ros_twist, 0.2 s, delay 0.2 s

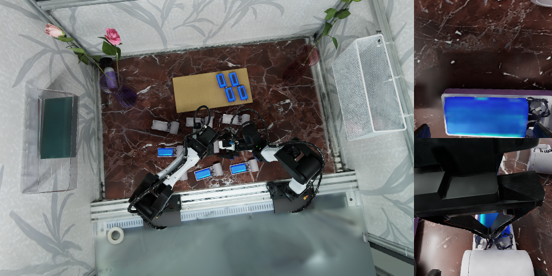R 228 5 33, 3 92 -40, 100 -4 -1, 75. L 234 97 37, 15 1 -99, -5 -100 -2, 86. Camera 108 72 1103, 16 -2 -99, -11 -99 0

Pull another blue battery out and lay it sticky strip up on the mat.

right_twist: {linear: {x: 0.002, y: 0.003, z: 0.001}, angular: {x: 0.01, y: -0.03, z: 0.02}}
right_gripper: {position: 0.076}
left_twist: {linear: {x: -0.002, y: -0.001, z: -0.003}, angular: {x: 0.00, y: 0.00, z: 0.00}}
left_gripper: {position: 0.086}
